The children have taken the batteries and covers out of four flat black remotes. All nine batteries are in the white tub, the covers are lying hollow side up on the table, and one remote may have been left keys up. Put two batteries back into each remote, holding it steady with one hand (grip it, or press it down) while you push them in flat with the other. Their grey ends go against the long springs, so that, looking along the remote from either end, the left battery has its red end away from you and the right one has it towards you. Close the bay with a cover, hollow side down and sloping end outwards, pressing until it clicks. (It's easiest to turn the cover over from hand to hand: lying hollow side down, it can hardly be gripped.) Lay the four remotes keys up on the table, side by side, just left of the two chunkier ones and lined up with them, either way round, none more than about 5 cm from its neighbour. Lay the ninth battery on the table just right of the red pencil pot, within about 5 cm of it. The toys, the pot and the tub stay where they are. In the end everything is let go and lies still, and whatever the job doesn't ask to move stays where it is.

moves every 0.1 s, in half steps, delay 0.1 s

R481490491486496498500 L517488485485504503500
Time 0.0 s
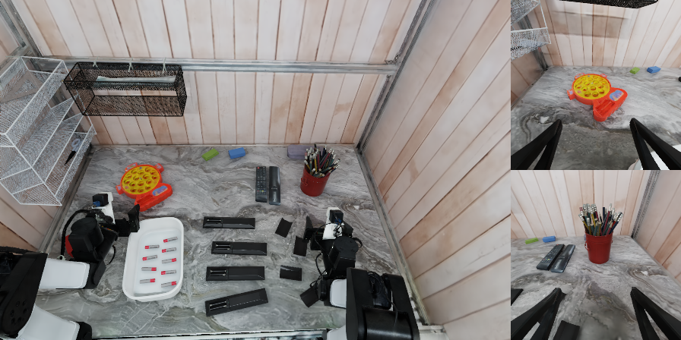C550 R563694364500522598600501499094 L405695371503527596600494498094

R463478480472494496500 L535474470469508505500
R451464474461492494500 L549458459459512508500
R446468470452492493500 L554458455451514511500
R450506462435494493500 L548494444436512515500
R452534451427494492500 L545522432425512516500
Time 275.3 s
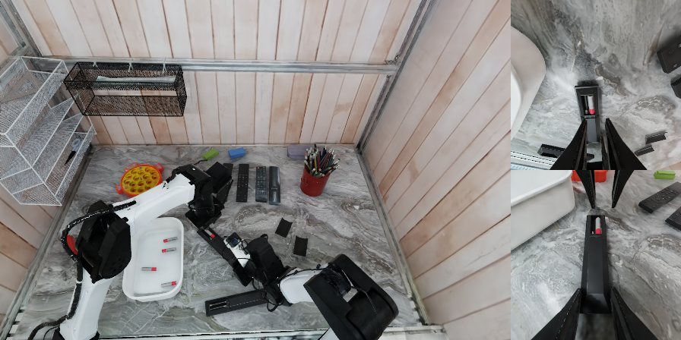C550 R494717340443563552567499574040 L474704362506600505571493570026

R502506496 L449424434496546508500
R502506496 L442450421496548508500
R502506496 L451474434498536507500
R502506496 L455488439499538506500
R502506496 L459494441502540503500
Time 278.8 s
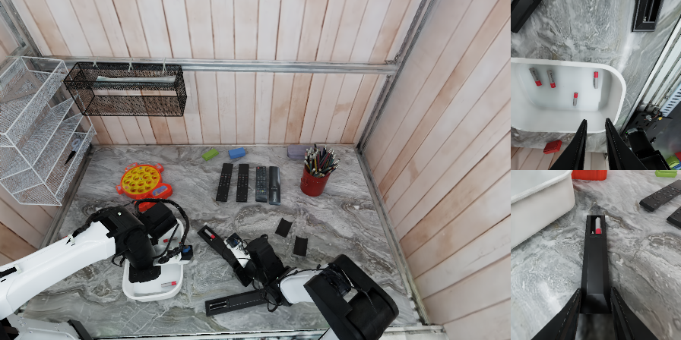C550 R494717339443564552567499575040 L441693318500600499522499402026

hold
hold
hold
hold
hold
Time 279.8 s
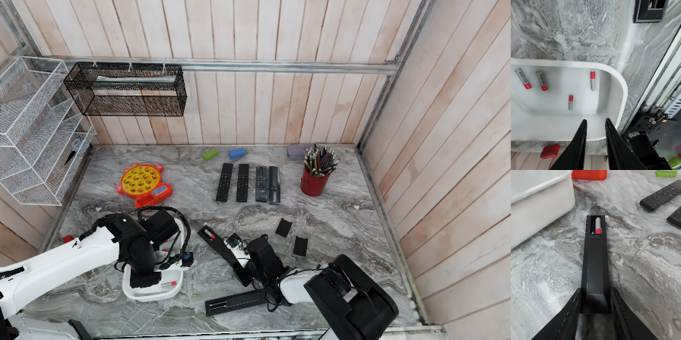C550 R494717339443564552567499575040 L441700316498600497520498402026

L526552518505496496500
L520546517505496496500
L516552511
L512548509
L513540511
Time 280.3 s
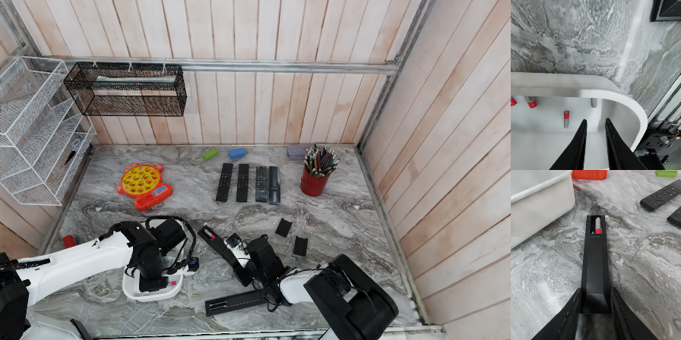C550 R494717339443564552567499575040 L442710317498600498520498402026

L513530511
L512526509
L510526507
L509526506
L508528504
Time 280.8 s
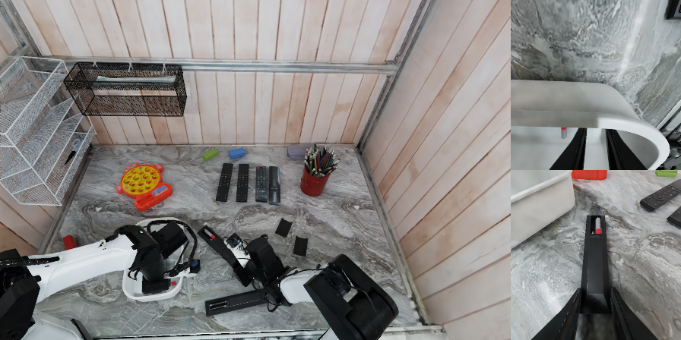C550 R494717339443564552567499575040 L443714317499600499520499402026

L508528504
L508522504
L508516504
L508510504
L508510504
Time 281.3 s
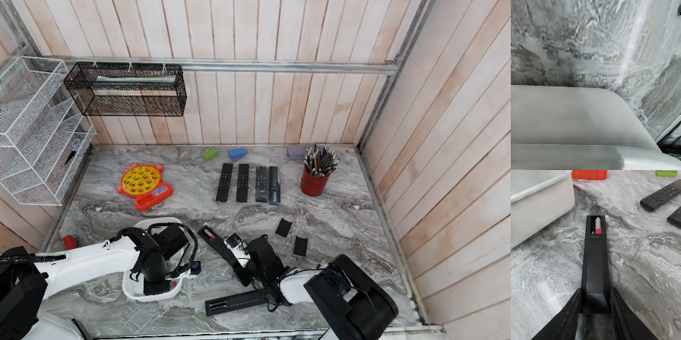C550 R494717339443564552567499575040 L443717318499600499520499402026

L504508502
L504504502
hold
hold
hold
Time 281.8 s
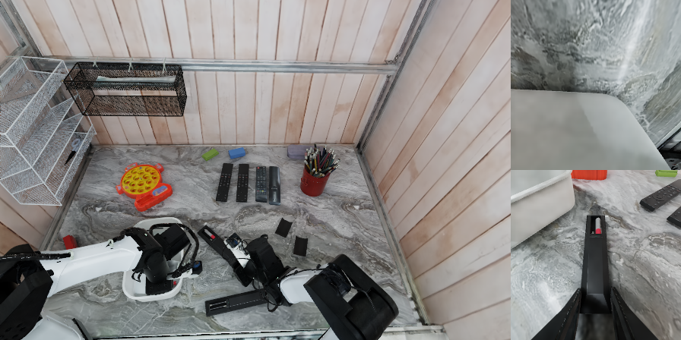C550 R494718339443564552567499575040 L444718318499600499522499402026

hold
L500500500500500500474
L500500500500500500474
L500500500500500500490
L500500500500500500491
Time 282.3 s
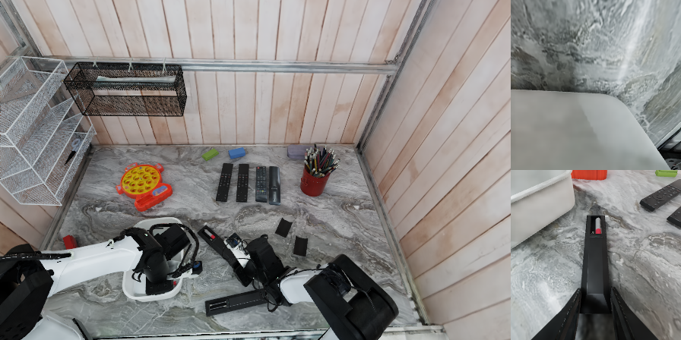C550 R494718339443564552567499575040 L444718318499600499522499402009

L500498500500500500491
L500500500500500500491
L500478500
L500456500
L501442502
L501434502
L499420498500492497491
L495408494498482497491
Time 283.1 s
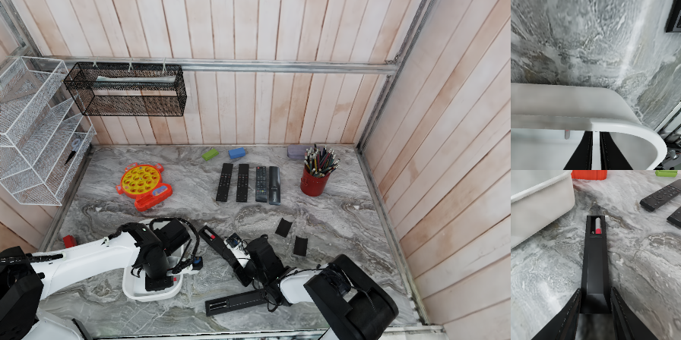C550 R494718339443564552567499575040 L445711319499600499522500402009

L495414494498478497491
L501412502494470495491
L508416507491464494491
L510430507491468494491
L521458525489464496491
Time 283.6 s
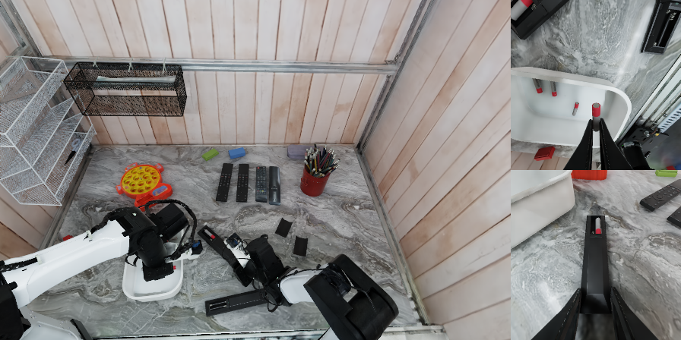C550 R494718339443564552567499575040 L448695322502600501534500406009

L529484536485462496491
L528492539485466496491
L538494549488462494491
L545492554491460492491
L541492549491464492491
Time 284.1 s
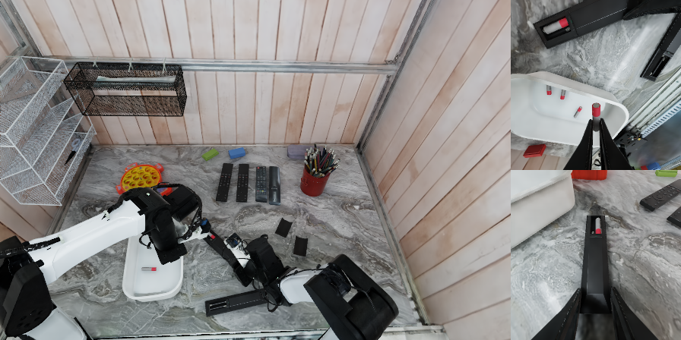C550 R494718339443564552567499575040 L454693330504600496553495415009

L521494529489428496491
L504492509487392499491
L497488500487360502491
L497488500485342503491
L498490501485334503491
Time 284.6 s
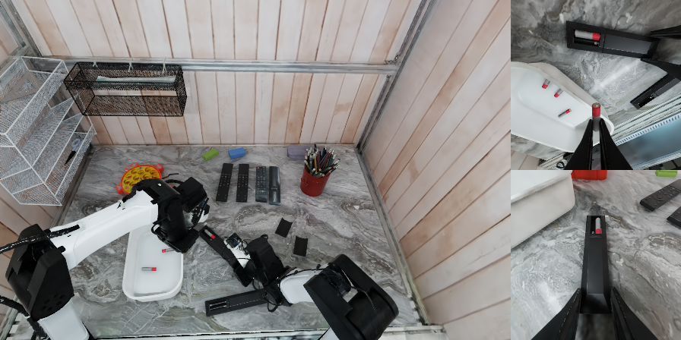C550 R494718339443564552567499575040 L459694335506600495588492453009

L498490501485330503491
L516492525486362501491
L534494549486396498491
L538496554489430496491
L539500556489446496491
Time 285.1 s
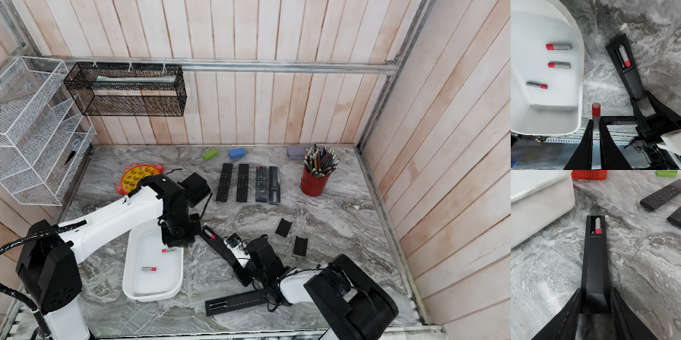C550 R494718339443564552567499575040 L463694340508599495594494532009

L536500553488452497491
L534496549488460497491
L529516546486460495491
L523532538483458497491
L517532530484464499491
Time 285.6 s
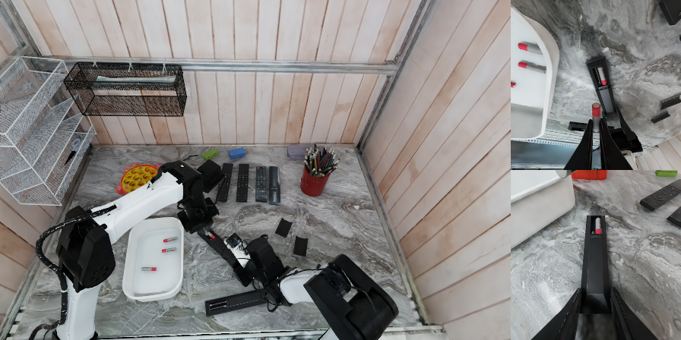C550 R494718339443564552567499575040 L473696351513599494583493556009

L510540520486468498491
L500538507489474496491
L496538505492476496491
L496540505492478496491
L498534507495482496491
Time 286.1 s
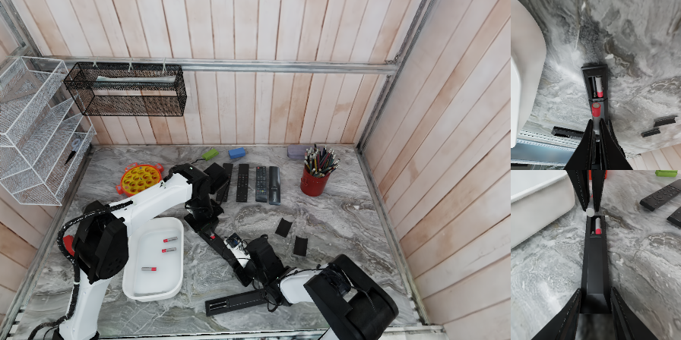C550 R494718339443564552567499575040 L475705354514599490573497568009

L498528507495486496491
L495526504493490498491
L494524505494492499491
L491526502494494499491
L490526500494496499491
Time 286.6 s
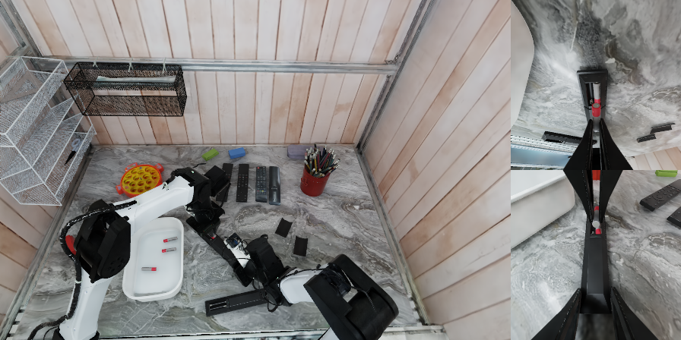C550 R494718339443564552567499575040 L476709355515598491569496572009

L489528498494496499491
L490520500494496499491
L490514500494496499491
L490510500494496499491
L490508500494496499491
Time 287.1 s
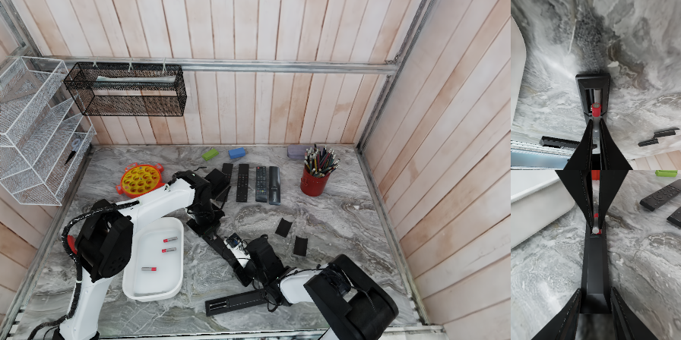C550 R494718339443564552567499575040 L476711355515598491569496572009

L489508498494496499491
L490508497
L495506496
hold
hold
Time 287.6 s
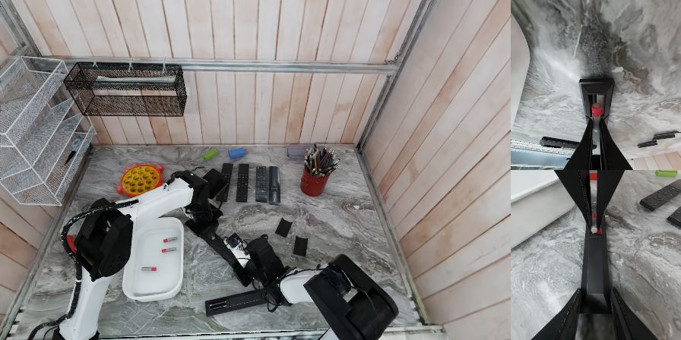C550 R494718339443564552567499575040 L475713355516598489567497574009

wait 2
L496502501498500501491
L492506503497498502491
L490508503
L491508502495500504491
L493506500
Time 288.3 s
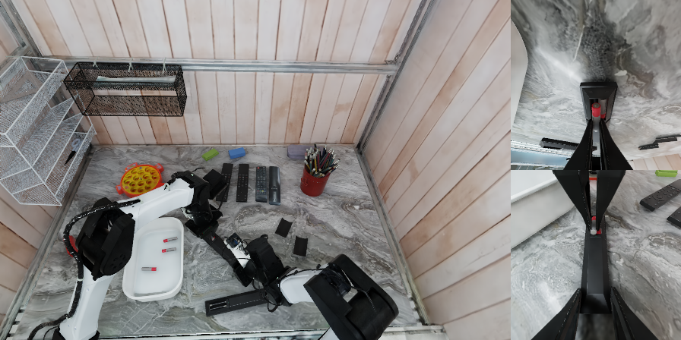C550 R494718339443564552567499575040 L474714355516598487567499574009

L497502500
hold
L498496501
L498496501
L498496501
L498496501
L500496503
L500496503
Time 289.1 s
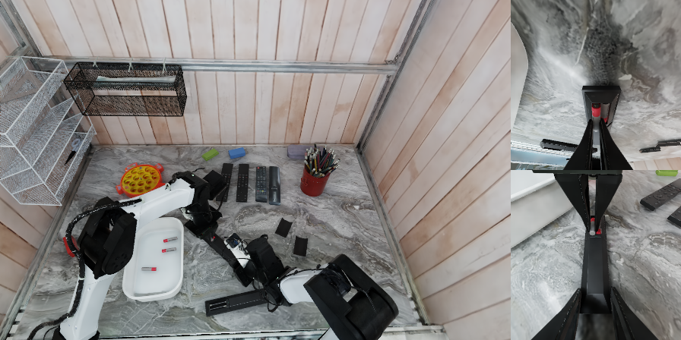C550 R494718339443564552567499575040 L474715355515598486567501575009

hold
hold
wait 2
L496500505
L492502509
L493502510
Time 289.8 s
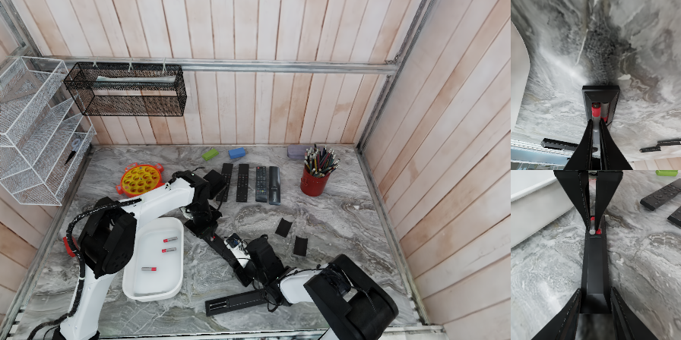C550 R494718339443564552567499575040 L473715355515598486567501574009

L495502506
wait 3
L502486503504500499491
L504468505506500495491
L504452509511500492491
L506436511514500489491
L515440504513500491491
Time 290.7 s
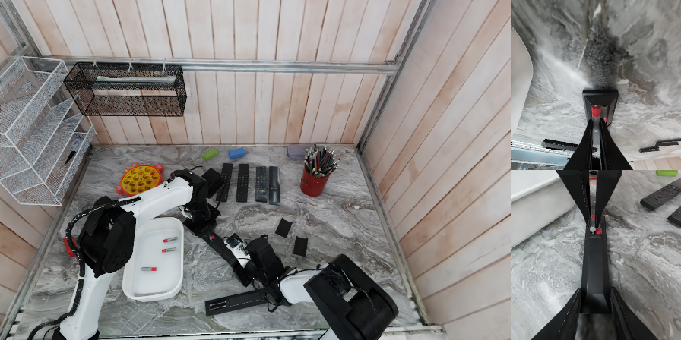C550 R494718339443564552567499575040 L472714356515598486567500574009

L520448497514498492491
L524462489511498494491
L520470490509498496491
L515478494508498497491
L509484496506498498491
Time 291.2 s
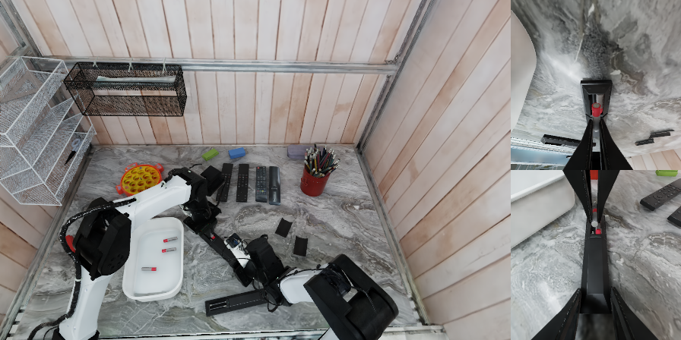C550 R494718339443564552567499575040 L474711356517598489567497574009

L504490499504498499491
L502496499
L502498499503498500491
hold
L503498498
L505498496
L505498496
L503498498
L503498498
hold
L503496498
L504494499
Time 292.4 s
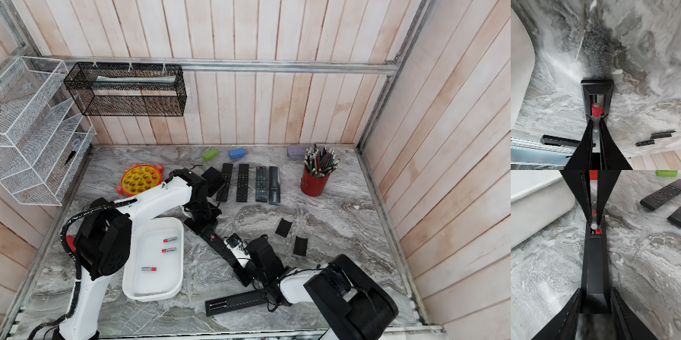C550 R494718339443564552567499575040 L474712356517598488566498575009

L504492499
L503492500
L501490502
L501490502
L501490502
L501492502
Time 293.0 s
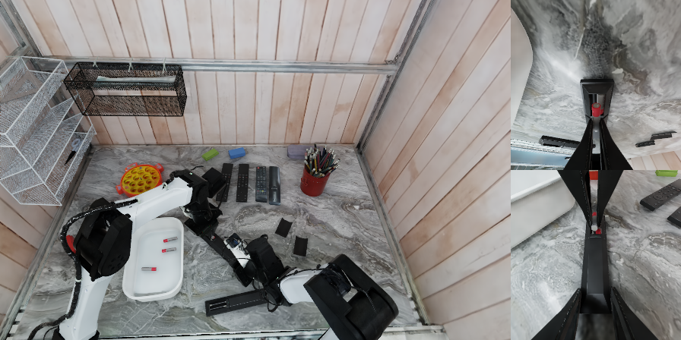C550 R494718339443564552567499575040 L474712356517598489566497575009

L501494502
L500498500
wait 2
L499506498497500500491
L498512497496500501491
L498514497
L496518498495500504491
L493524498494500505491
L493528498494500505491
L492530496492500506491
L494530495491500504491
L494530495491500504491
L494530495491500504491
L494530495492502506491
L494530495492502506491
L495526496494502505491
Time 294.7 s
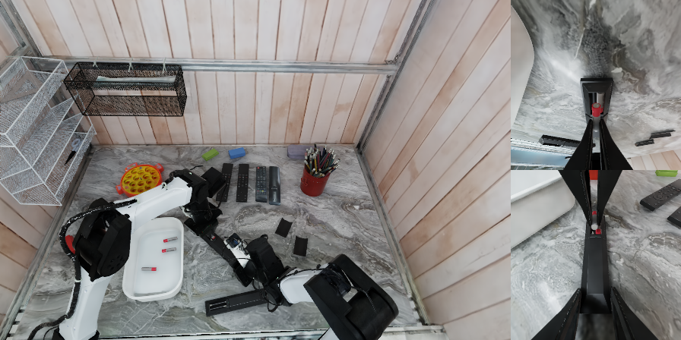C550 R494718339443564552567499575040 L474713355516598488566498575009

L496516498
L498504501
hold
hold
L496500505
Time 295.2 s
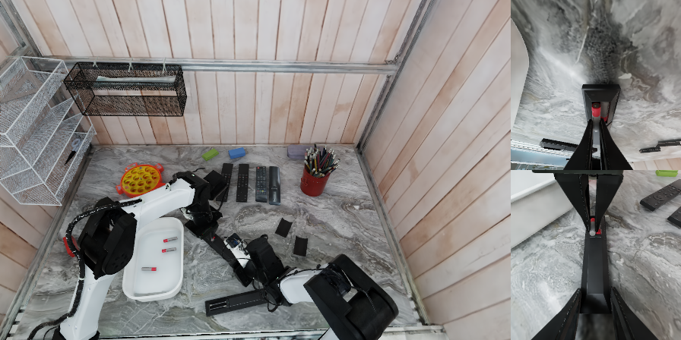C550 R494718339443564552566499575040 L474715355514598486567501575009

L492500509
L488502511
L483504515
L482504513
L487504509
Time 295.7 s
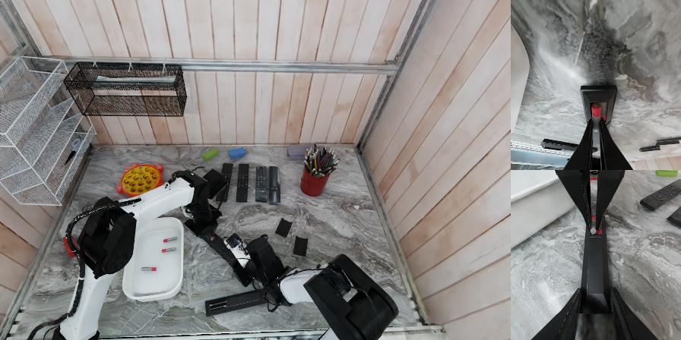C550 R494718339443564552567499575040 L473715356515598487568500574009

L492504506
L495504504
L495504504
L494504505
L495502504
L495502504
L495502504
L495502504
L497502502
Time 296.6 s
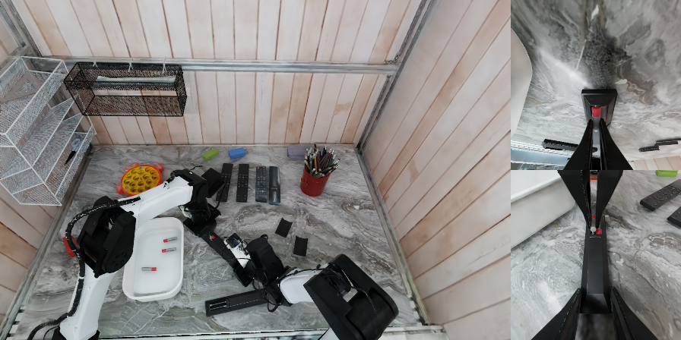C550 R494718339443564552567499575040 L473715356515598486567500574009

L497502502
L497502502
L497502502
L497502502
L497502502
L497502502
L497502502
L497502502
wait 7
L501484504503500498491
L502468506508500494491
L504452509511500492491
L507436510514500489491
L514440502514500492491
L521444495514500492491
R502506496 L526454488511500492491
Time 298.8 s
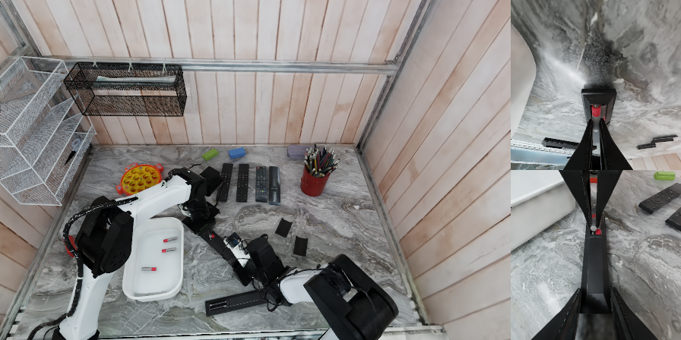C550 R494717340443563552567498575040 L472713357516598488567498574009

R502506496 L527460485510500493491
R502506496 L527468483504502492491
R503506498 L525472484503502490491
R502504499 L525476484501502492491
L526482481500502493491
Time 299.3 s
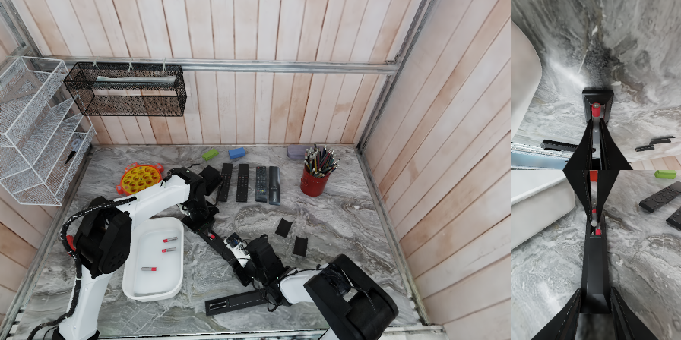C550 R494717340443564552567499575040 L471713358514598490566498575009

L526486481500502493491
L526484481498502491491
L527484480498504491491
L527484480498504491491
L527484480498504491491
L527484480498504491491
L523486483500502493491
L521486485500502493491
L516484488500502493491
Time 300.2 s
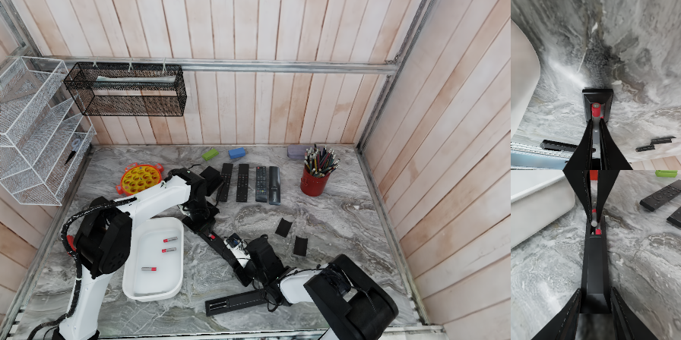C550 R494718339443564552567499575040 L472713357515598489566498575009

L511482494
L504482502
L500488503
hold
hold
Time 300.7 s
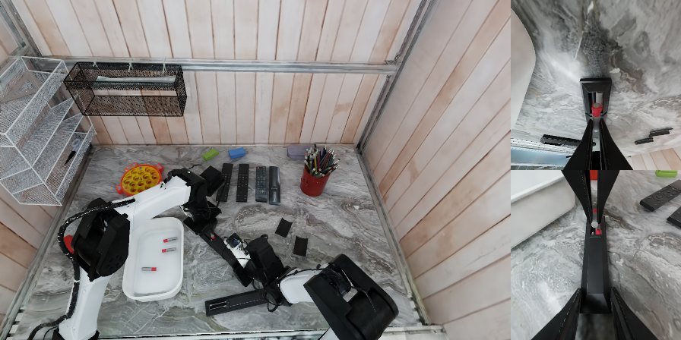C550 R494717339443564552567499575040 L474711356518598490567496574009

L498504501
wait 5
L500510497497500502491
L501516494
L501518494495500504491
L498522497494500505491
L495528496494500505491
L495530496492500506491
L494534495492500506491
L495534494492500506491
L496530495492500506491
L496528495494500505491
L496528495494500505491
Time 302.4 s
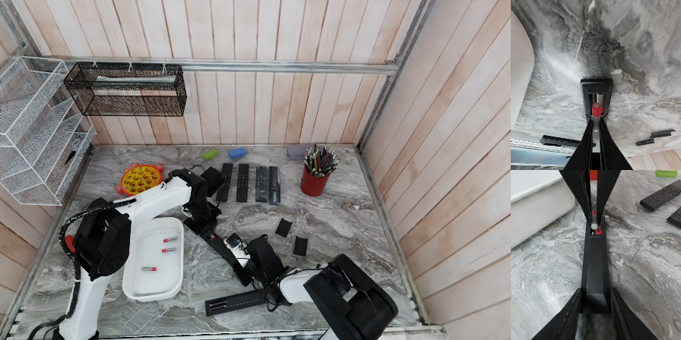C550 R494718339443564552567499575040 L474712356517598489567497575009

L496526495494500505491
L496524495494500505491
L498522497494500505491
L499512498
hold
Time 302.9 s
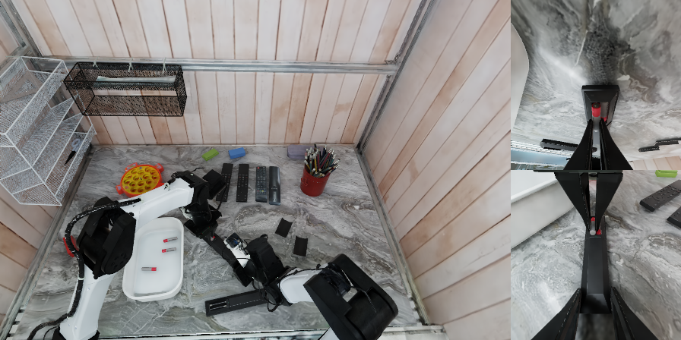C550 R494718339443564552567499575040 L473715355515598486567500575009

hold
hold
L495498504
L492500509
L490500510
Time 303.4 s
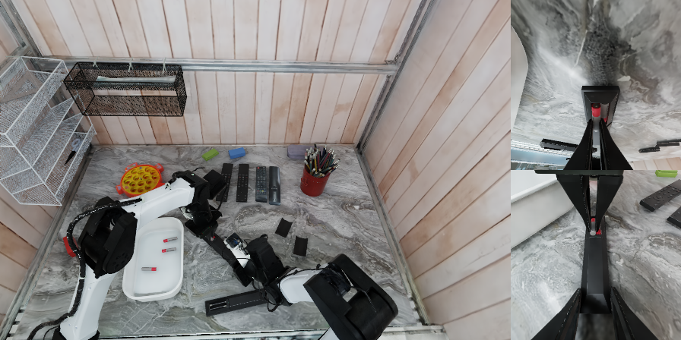C550 R494718339443564552567499575040 L474715355515598486567501575009

L492500509
L493500508
L493500508
L495500506
L495500506
L495500506
L496500505
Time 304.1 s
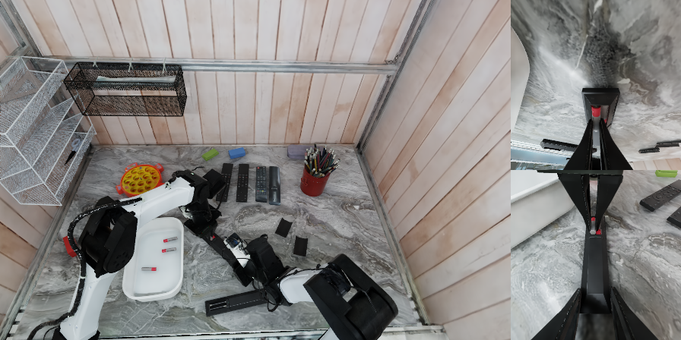C550 R494718340443564552567499575040 L473715356515598485566501575009

hold
hold
hold
hold
L500500500502500499514
L500500500502500499508
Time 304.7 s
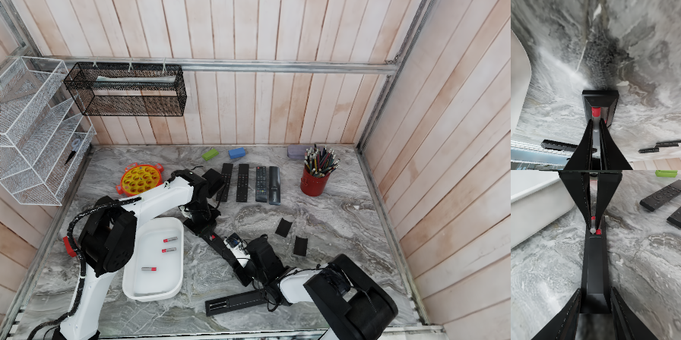C550 R494718340443564552567499575040 L472715356515598485567501575010

L500500500502500499506
L504500502
hold
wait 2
L504470505508500494500
L507440510514500489500
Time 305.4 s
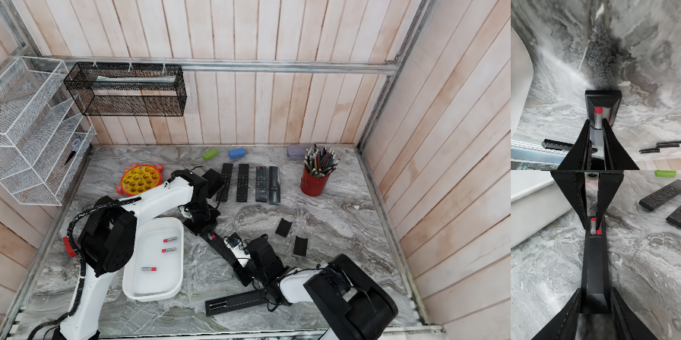C550 R494718340443564552567499574040 L472715356515598485567501575017

L508432511516500488500
L509440508520500500500
L504460499521498512500
L501482494522498523500
L500492490524496529500
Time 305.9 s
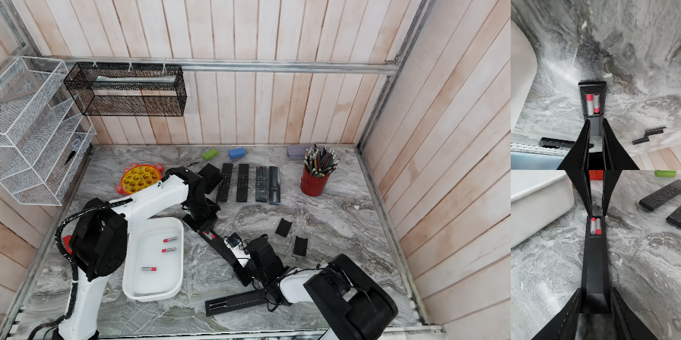C550 R494718340443564552567499574040 L473710358514599496567494574017

L498494494518496524500
L492498499512494516500
L488492504507494510489
L488492504505496506489
L491488502504496505500
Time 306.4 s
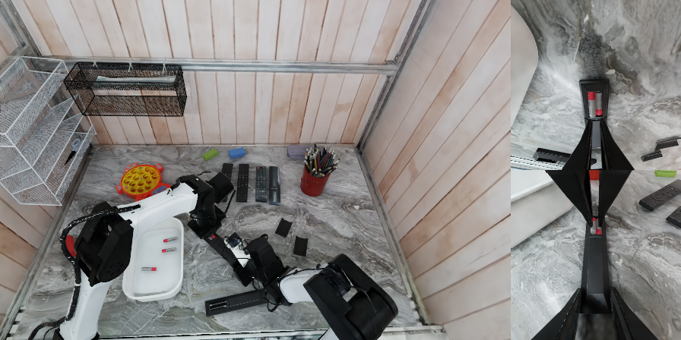C550 R494718340443564552567499574040 L475712356506600501568495573007

L493490500504496505500
L493488500502496503500
L493490500
L492504496498498507500
L491520492494498509500
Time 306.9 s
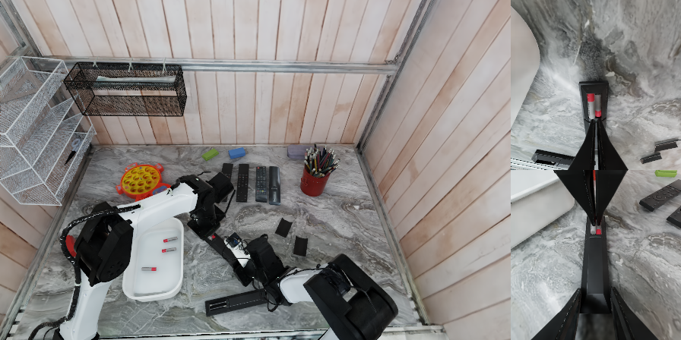C550 R494718340443564552567499574040 L474712357505600503567495574003

L490532490492500509500
L491544487488500511500
L488558484485500513500
L486566481483500515500
L483564477483500515500
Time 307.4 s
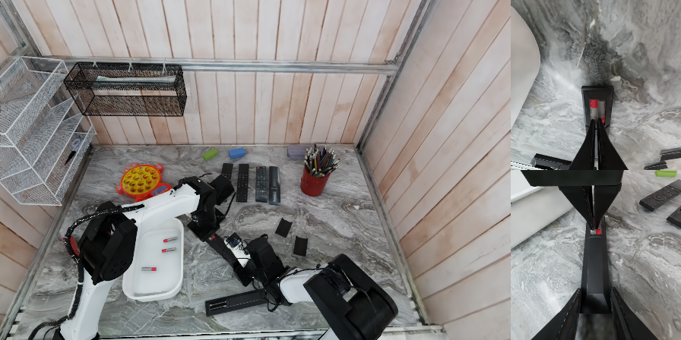C550 R494718340443564552567499574040 L473715356502600501567499574003

L481564474483500515500
L477570472482500516500
L475576469480500517500
L473582467480500517500
L471586464479502518500
L469590461477502519500
L468596459477502519500
L465600456475502521500
L466600458475502521500
L468598459475502521500
L468596459477502519500
L466598458475502521500
L468598459475502521500
L469596461477502519500
L468598459475502521500
L466600458475502521500
L468598459475502521500
L466600458475502521500
L466598458475502521500
L466600458475502521500
L468598459475500521500
L475570469483500515500
L482542476490500510500
L487522482494500505500
L493496490498500501500
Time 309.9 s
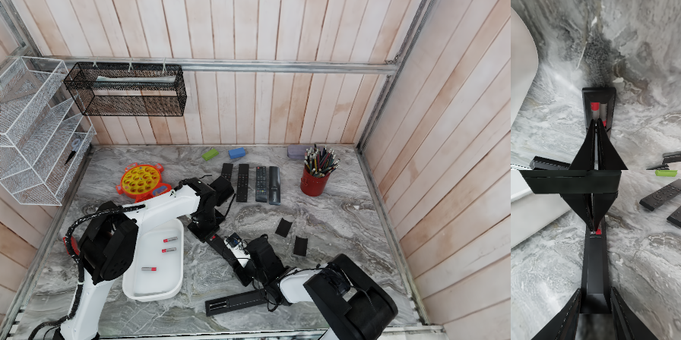C550 R494718340443564552567499574040 L473716356502600501567498574003

L500470500503500498500
L506446508510500493500
R500500500500500500520 L506448508508500494500
R500500500500500500520 L505454506508500494500
R500500500500500500515 L504470505
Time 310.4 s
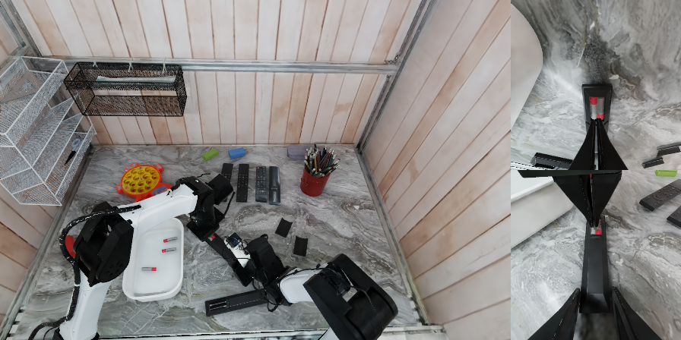C550 R494718340443564552567499574051 L473712357504600503567495574003

L502480503
L501484502
L501484502
R513474488 L489474513
R525450477 L479464523
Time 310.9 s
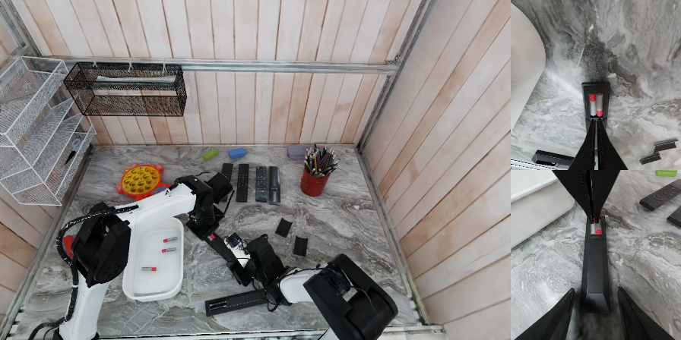C550 R494717340443564552567499574059 L473711357504600504567494574003

R528448474 L476466525
R534464465496498495500 L469470525
R541494458487498489500 L468474521
R538510457483498487500 L474458519499510488540
R534510462484498489500 L477438519499516476540
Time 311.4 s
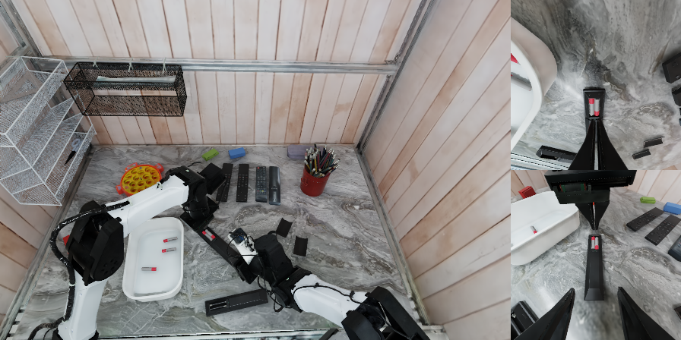C550 R497702338440558556567497574059 L469706361505600505565493576012

R526518468484498489500 L487422512502522462540
R521520472487498489500 L500414507503526453540
R537514480478506491500 L513418498502528449531
R553506488468512491500 L520428490501530447512
R565508497458520491500 L519438481501532447500
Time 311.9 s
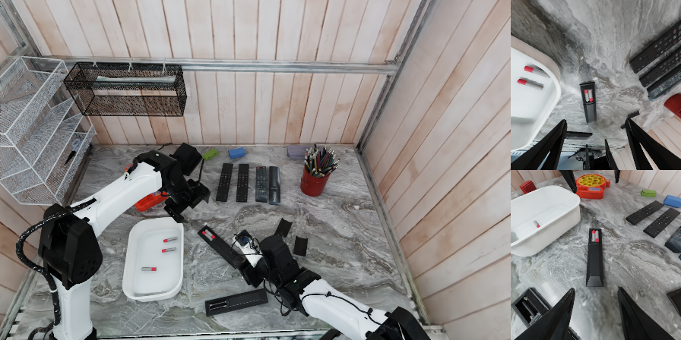C550 R502702335443563553568499574059 L464690365526596508567476570081

R563510501452524493500 L515440477502532446500
R560526493447526492500 L508448464506530444500
R559538489441528491500 L504454455509530441500
R561544488440530489500 L500472446512528439500
R561540488440532489500 L501482447517528438500
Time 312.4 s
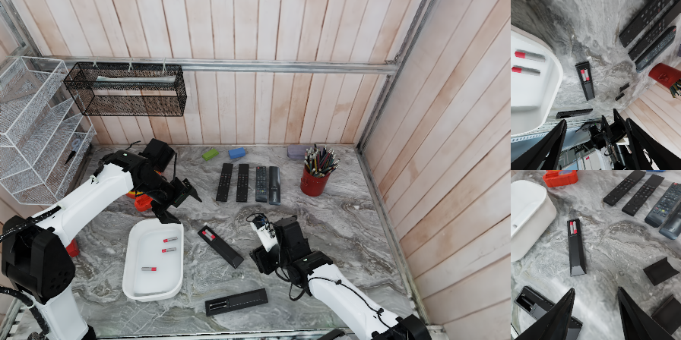C550 R514701340456577546581512558059 L460680356555584502565456561081

R561536488443534490500 L502490449520528436500
R559532486444534489500 L501490454523526436500
R561532485446536488500 L501488454526526434500
R563532484447538485500 L500486453527524433500
R565532484448542484500 L519490469529524431500
